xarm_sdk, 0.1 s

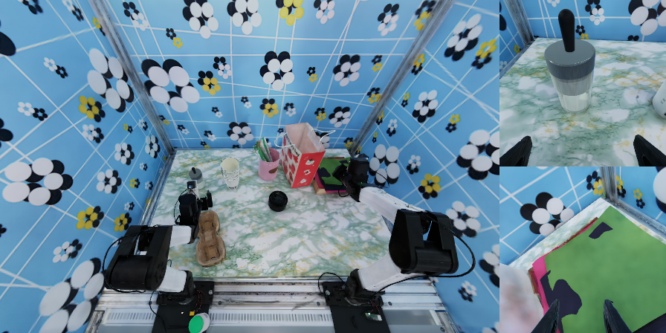R 470 -370 136, 80 -22 -56, -47 -81 -35, 42. L 378 317 77, 91 12 -40, 13 -99 -2, 93. Camera -48 67 797, 64 1 -77, 0 -100 0
right.set_servo_cartesian([469.5, -369.9, 135.5, -147.8, -48.9, -55.5])
right.set_gripper_position(381)
left.set_servo_cartesian([377.7, 317.3, 77.2, -177.8, -66.5, 5.3])
left.set_gripper_position(850)

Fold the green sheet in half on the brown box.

right.set_servo_cartesian([526.3, -392.3, 123.5, -143.5, -25.7, -72.7])
right.set_gripper_position(223)
